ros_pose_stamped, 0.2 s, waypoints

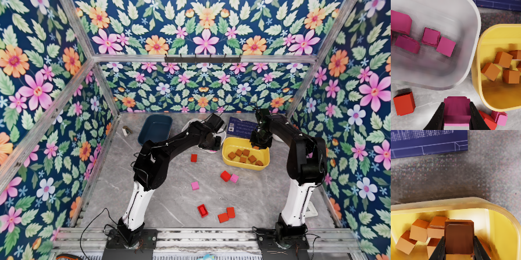R 420 -277 77, 18 0 -98, -33 -94 -6, 31. L 395 -43 111, 33 -29 -90, -28 -94 20, 31. Camera -152 50 875, 65 0 -76, 0 -100 0
right_pose: {position: {x: 0.4203, y: -0.2767, z: 0.0772}, orientation: {x: -0.982, y: 0.168, z: -0.090, w: 0.016}}
right_gripper: {position: 0.0309}
left_pose: {position: {x: 0.3946, y: -0.0428, z: 0.1107}, orientation: {x: 0.967, y: -0.118, z: 0.186, w: 0.126}}
left_gripper: {position: 0.0309}

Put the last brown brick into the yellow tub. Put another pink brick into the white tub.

right_pose: {position: {x: 0.4102, y: -0.2814, z: 0.0614}, orientation: {x: -0.983, y: 0.172, z: -0.068, w: 0.012}}
right_gripper: {position: 0.0000}
left_pose: {position: {x: 0.4198, y: -0.0485, z: 0.1244}, orientation: {x: 0.958, y: -0.118, z: 0.222, w: 0.139}}
left_gripper: {position: 0.0000}
